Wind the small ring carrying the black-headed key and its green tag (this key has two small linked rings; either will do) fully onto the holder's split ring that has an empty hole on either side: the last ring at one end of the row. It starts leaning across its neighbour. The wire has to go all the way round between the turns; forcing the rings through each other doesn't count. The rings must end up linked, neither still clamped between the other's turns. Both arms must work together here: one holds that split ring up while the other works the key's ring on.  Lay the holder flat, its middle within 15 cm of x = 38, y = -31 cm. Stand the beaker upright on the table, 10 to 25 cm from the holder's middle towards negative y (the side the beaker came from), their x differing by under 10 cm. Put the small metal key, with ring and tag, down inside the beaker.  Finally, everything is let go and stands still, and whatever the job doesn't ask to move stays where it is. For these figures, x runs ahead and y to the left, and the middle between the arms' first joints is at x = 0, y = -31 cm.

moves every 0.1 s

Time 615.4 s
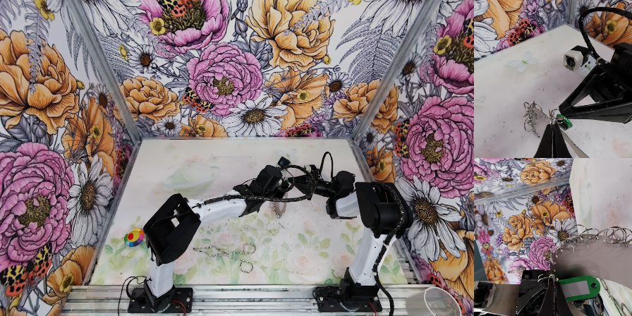C549 R549684383405500530493598479001 L544682382556549567577499436003

R503499507501503500499 L496519500493498507500
R503499507501503500499 L496519500493499507500
R503499507501503500499 L496519500493499507500
R503499507501503500499 L496520500493499507500
R503499507501503500499 L496519500494499507500
R503499507501503500499 L496519500494498507500
R503499507501503500499 L496519499494499507500
R503499507501503500499 L496519500494499507500
R503499507501503500499 L496519500494498507500
R503499507501503500499 L496519500494499507500
R503499507501503500499 L496519500494498507500
R503499507501503500499 L496519500494498507500
R503499507501503500499 L496519500494499507500
R503499507501503500499 L496522500494498508500
R503499507501503500499 L496524500494498508500
R503499507501503500499 L496526500494498507500
R503499507501503500499 L495528501494498507500
R503499507501503500499 L495528501494498508500
R503498507501503500499 L495528500494498508500
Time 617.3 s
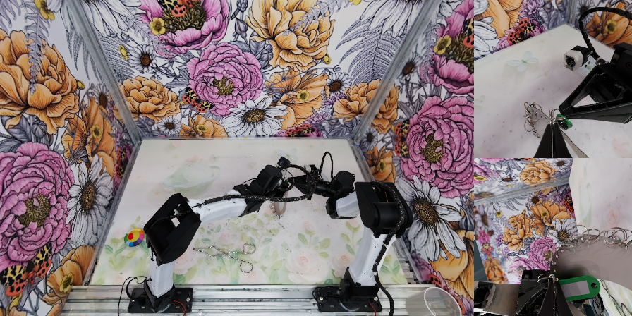C549 R549684383405500530493598479001 L544682382556549566577499436003

R503498507502503500499 L495527500494498508500
R503498506502503500499 L495527500494498508500
R503498506502503500499 L494527501494498508500
R503497506502503500499 L494527501494498508500
R503497506502503500499 L494527500494498508500
R503497506502503500499 L495526500494498508500
R503497506502503500499 L495529500494498508500
R503497506502503500499 L495531500494498508500
